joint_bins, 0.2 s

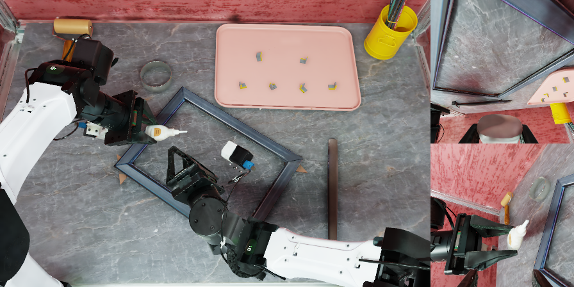R joints 67 97 45 38 39 78, 272 69 179, 88 44 -18, 2 -42 -91, 44. L joints -11 103 83 -58 34 -101, 344 136 141, 4 -58 -82, 100 -5 8, 34. Camera 15 13 836, 40 -1 -92, 0 -100 1

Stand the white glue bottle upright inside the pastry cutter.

122 137 136 130 124 127 130 128 129 128 129 132 124 84
